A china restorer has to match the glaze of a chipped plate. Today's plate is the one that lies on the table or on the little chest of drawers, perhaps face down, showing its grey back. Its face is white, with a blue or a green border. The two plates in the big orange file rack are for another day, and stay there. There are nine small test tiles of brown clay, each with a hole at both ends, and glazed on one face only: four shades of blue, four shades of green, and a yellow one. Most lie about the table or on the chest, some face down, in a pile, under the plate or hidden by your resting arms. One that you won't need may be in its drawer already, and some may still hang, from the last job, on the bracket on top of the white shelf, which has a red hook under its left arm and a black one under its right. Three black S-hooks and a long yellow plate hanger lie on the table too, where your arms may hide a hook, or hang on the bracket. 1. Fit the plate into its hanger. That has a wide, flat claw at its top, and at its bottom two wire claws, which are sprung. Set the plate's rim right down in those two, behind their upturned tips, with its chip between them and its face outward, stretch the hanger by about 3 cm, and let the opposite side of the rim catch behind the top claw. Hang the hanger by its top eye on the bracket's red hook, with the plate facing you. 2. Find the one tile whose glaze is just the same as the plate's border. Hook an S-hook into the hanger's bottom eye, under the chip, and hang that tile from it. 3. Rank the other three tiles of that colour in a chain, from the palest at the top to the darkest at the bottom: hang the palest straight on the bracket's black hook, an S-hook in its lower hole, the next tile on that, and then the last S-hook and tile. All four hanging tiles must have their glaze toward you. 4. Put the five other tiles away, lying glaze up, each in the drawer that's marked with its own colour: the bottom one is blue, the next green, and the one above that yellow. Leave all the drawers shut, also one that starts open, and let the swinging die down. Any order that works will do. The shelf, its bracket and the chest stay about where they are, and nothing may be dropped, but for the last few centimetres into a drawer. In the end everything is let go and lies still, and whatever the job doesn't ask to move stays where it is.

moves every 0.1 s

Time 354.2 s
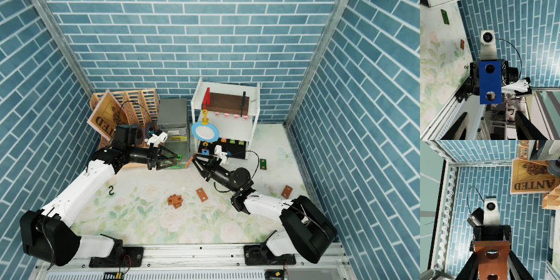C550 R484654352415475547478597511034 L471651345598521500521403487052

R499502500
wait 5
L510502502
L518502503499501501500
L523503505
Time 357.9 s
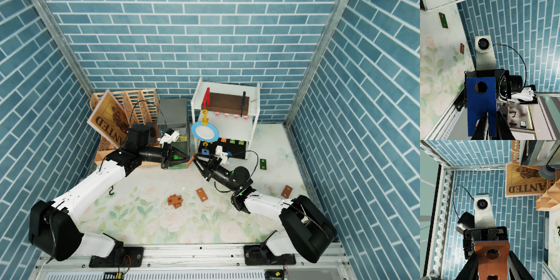C550 R485657354416480550481598508034 L482654348598522501522403486009

R499491494503498503500 L503502490496504500495
R499490494503498503500 L502502490496504501495
R500490495503499503500 L502502490496504501500
R500491496503499503500 L502503490496504501500
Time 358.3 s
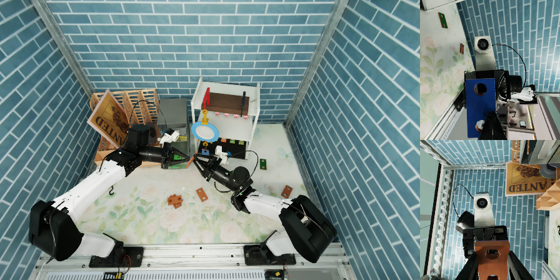C550 R484657353415479549481598509034 L482654348598522501522403486000

R500491496503499503500 L502502490496504501500
R500492496502499502500 L502502490496504500500
R500495498 L502502490496504500500
R500496498 L502502491497504500500
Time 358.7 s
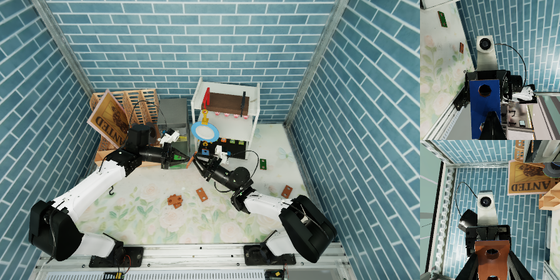C550 R484656353415477548480597510034 L483654348598522501521403486000

R500496499 L502502492497503501500
R501497499 L502502492497503501500
R501497499 L502502492497503501500
R501497499 L502502492497503501500
R501497499 L502502493497503501500
R501497499 L502502493497503501500
R501497499 L502502493497503501500
R501498500 L502503493497503501500
